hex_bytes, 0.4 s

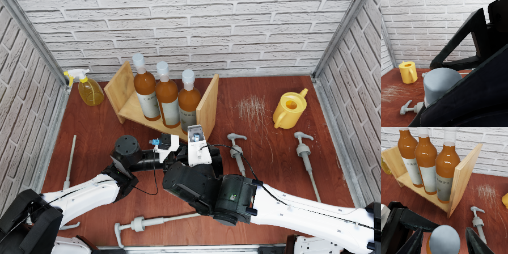R -3 600 294, -13 45 88, 99 -3 16, 52. L -6 644 295, 100 0 8, 8 0 -100, 29. Camera 892, -3 86 52, 100 3 0

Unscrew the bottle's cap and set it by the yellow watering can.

7FD807803807804801881800800800800800800FFF
